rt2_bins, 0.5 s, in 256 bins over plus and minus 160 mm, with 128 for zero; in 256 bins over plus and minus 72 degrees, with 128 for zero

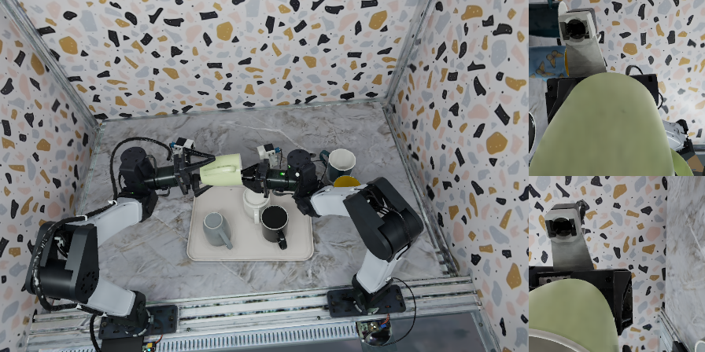R 314 14 202, 23 97 -7, -4 -6 -100, 7. L 310 74 248, 11 -99 -1, 0 -1 100, 95. Camera -171 -40 943, 54 -2 -84, -8 -100 -2

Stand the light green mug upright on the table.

0 110 77 125 106 128 128 255 121 177 127 128 127 145 0
